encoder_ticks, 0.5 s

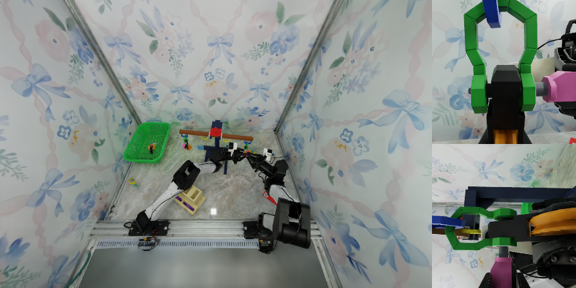R joints -14 71 23 51 -60 91, 329 -236 236, 70 71 1, 2 0 -100, 19. L joints -46 160 118 73 45 -20, 376 -246 192, -7 -93 37, -100 7 -3, 21. Camera -121 -56 898, 63 0 -78, 0 -100 0
1890,2858,2305,2630,1370,3082,19,1530,3867,3385,2879,2558,1822,21

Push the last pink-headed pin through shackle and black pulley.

1901,2906,2346,2630,1389,3078,7,1527,3860,3375,2867,2530,1824,11
